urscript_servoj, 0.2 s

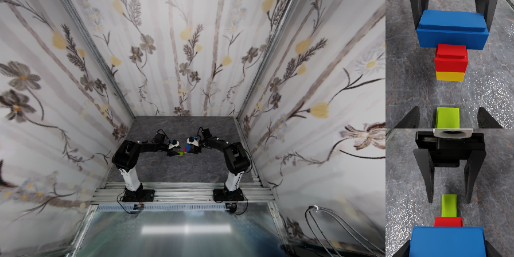R joints 20 103 60 -16 -55 -53, 313 -38 106, -2 86 -51, 100 1 -2, 63. L joints -18 109 52 0 58 49, 313 52 65, -1 -89 -45, -100 -1 4, 56. Camera -127 -53 900, 63 -1 -78, -1 -100 1
servoj([0.3550, 1.8010, 1.0468, -0.2852, -0.9523, -0.9315]) # right
rq_move(85) # right
servoj([-0.3102, 1.8995, 0.9103, 0.0034, 1.0192, 0.8609]) # left
rq_move(104) # left

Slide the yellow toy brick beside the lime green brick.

rq_move(197) # right
servoj([-0.3173, 1.8649, 0.9059, 0.0135, 1.0164, 0.8470]) # left
rq_move(101) # left
